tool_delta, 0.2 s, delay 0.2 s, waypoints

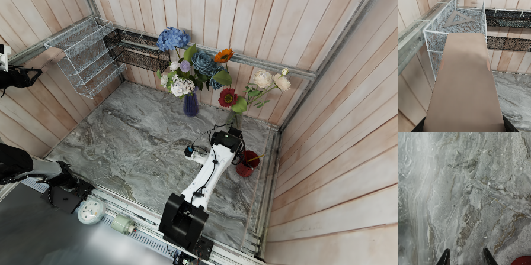R 31 675 292, -32 94 12, 38 2 92, 29. L -666 441 613, 26 32 91, 96 -1 -27, 64. Camera 860, 1 82 58, 100 -1 0

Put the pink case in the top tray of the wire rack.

R500500500500500500501 L529484598498504503485
